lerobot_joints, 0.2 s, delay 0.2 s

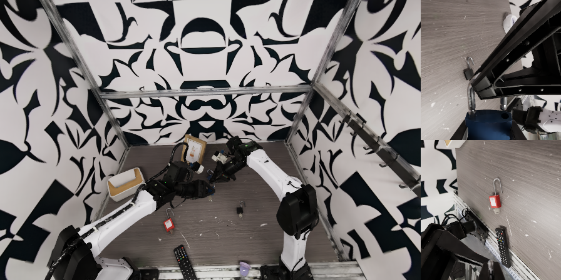R joints 24 111 104 -72 -49 17, 318 -23 228, -18 75 -64, 13 -63 -77, 5. L joints -36 84 65 -22 31 -40, 271 -9 220, 18 -79 -58, -27 -61 75, 37. Camera -62 -17 877, 70 0 -72, -2 -100 -2
{"right_j1.pos": 23.6, "right_j2.pos": 110.5, "right_j3.pos": 104.2, "right_j4.pos": -71.7, "right_j5.pos": -49.4, "right_j6.pos": 17.4, "right_grip.pos": 5, "left_j1.pos": -36.5, "left_j2.pos": 84.3, "left_j3.pos": 64.7, "left_j4.pos": -21.9, "left_j5.pos": 31.1, "left_j6.pos": -40.3, "left_grip.pos": 39}

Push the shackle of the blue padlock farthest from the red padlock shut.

{"right_j1.pos": 25.0, "right_j2.pos": 112.7, "right_j3.pos": 105.7, "right_j4.pos": -75.5, "right_j5.pos": -47.8, "right_j6.pos": 17.7, "right_grip.pos": 0, "left_j1.pos": -37.1, "left_j2.pos": 85.1, "left_j3.pos": 65.3, "left_j4.pos": -25.4, "left_j5.pos": 30.2, "left_j6.pos": -42.6, "left_grip.pos": 0}
